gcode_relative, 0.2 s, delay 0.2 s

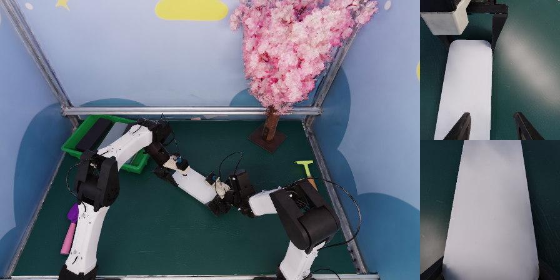R 317 -90 18, 42 58 -70, 81 -58 1, 89. L 351 42 94, -35 -54 -77, -83 55 -1, 51. Camera -132 -54 891, 65 -2 -76, -1 -100 2

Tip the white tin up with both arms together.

T1 G91 G1 X0.1 Y0.0 Z0.5 A0.2 B0.0 C0.1 S76.4
T2 G91 G1 X0.0 Y0.0 Z0.0 A0.0 B0.0 C0.0 S50.0
